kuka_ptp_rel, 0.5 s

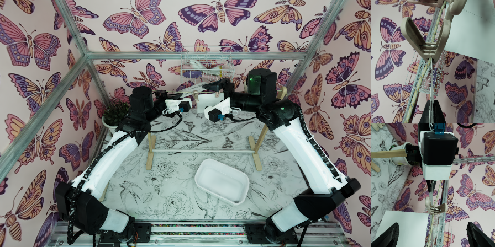R joints 28 92 112 -39 -31 -92, 351 -20 458, 47 84 -28, 25 18 95, 81. L joints -22 83 82 -5 20 70, 412 83 416, 74 -66 -10, -33 -23 -92, 1. Camera -117 57 865, 65 0 -76, 1 -100 0

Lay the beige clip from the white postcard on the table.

R: PTP_REL {A1 0.51, A2 3.32, A3 4.25, A4 -1.05, A5 -0.05, A6 9.74}
R: GRIP(80.3)
L: PTP_REL {A1 0.03, A2 0.02, A3 -0.05, A4 -0.35, A5 0.26, A6 0.41}
L: GRIP(0.0)
